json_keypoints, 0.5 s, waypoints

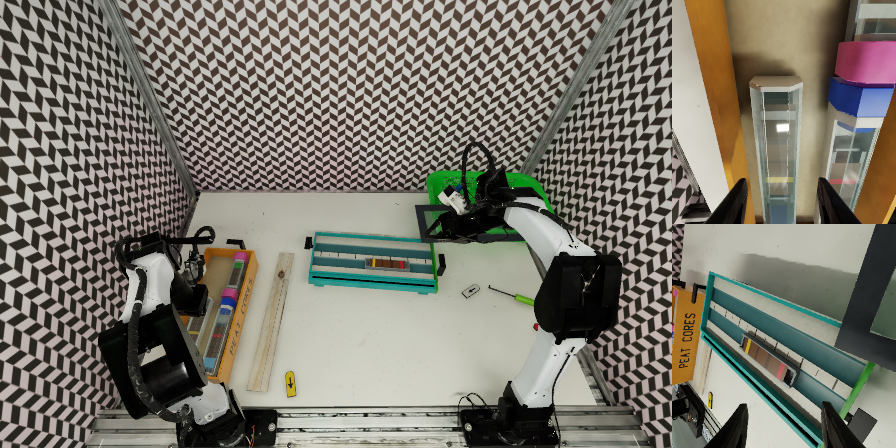R 413 -186 176, 21 64 -74, 26 -77 -59, 45. L 233 421 108, 4 0 -100, -8 -100 0, 44. Camera -129 80 883, 63 -1 -77, -1 -100 1
{"right": {"points": [387.7, -262.9, 264.2, 404.8, -161.2, 194.8, 421.4, -211.1, 156.4]}, "left": {"points": [228.2, 421.5, 227.5, 230.7, 389.0, 107.6, 235.9, 453.2, 107.6]}}

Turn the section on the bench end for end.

{"right": {"points": [393.5, -175.8, 272.1, 371.1, -101.3, 175.3, 418.6, -140.0, 155.8]}, "left": {"points": [228.1, 421.4, 227.6, 230.7, 388.9, 107.6, 235.9, 453.3, 107.7]}}
